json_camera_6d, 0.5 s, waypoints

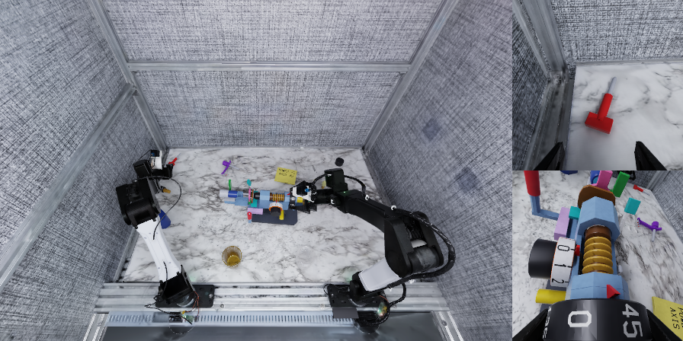R 150 113 863, -85 12 51, 8 -94 35, 74. L -461 -26 1085, 4 -46 89, 100 3 -3, 59. Camera 878, 0 -63 -78
{"right": {"position": [0.150, 0.113, 0.863], "rotation": [-0.517, -0.335, -0.788, 0.078, -0.935, 0.346], "gripper": 0.074}, "left": {"position": [-0.461, -0.026, 1.085], "rotation": [0.015, -0.890, -0.457, 0.999, 0.031, -0.027], "gripper": 0.059}}

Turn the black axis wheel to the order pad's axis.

{"right": {"position": [0.150, 0.112, 0.865], "rotation": [-0.530, -0.158, -0.833, 0.073, -0.987, 0.141], "gripper": 0.060}, "left": {"position": [-0.461, -0.026, 1.085], "rotation": [0.016, -0.889, -0.458, 0.999, 0.032, -0.026], "gripper": 0.060}}
